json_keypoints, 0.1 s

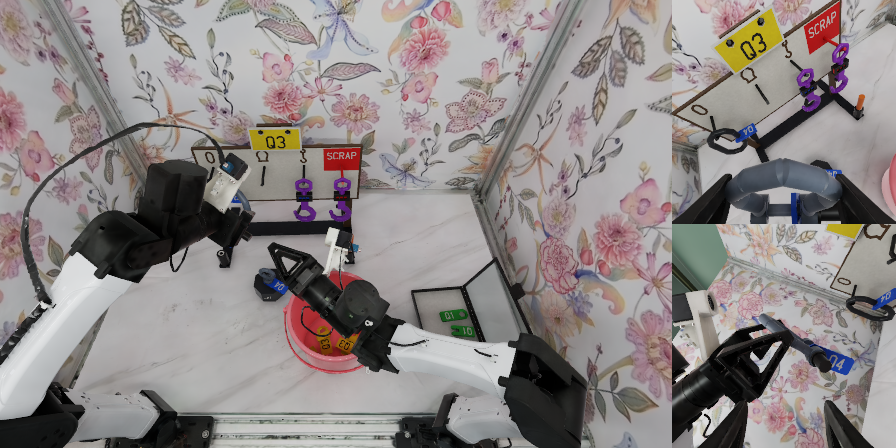R 238 47 354, 63 74 24, 38 -3 -92, 55. L 320 137 395, 81 -23 -54, -45 -84 -31, 75. Camera -130 -55 880, 64 0 -77, 0 -100 1
{"right": {"points": [162.2, -42.1, 325.5, 223.8, 47.7, 388.3, 252.0, 45.6, 319.4]}, "left": {"points": [222.9, 164.5, 459.7, 299.0, 96.8, 380.5, 341.4, 176.2, 410.2]}}

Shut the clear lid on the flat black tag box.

{"right": {"points": [154.0, -70.2, 321.3, 231.3, 17.7, 367.4, 250.5, 6.3, 295.6]}, "left": {"points": [244.5, 165.4, 429.8, 340.2, 118.2, 368.9, 357.6, 166.7, 381.8]}}
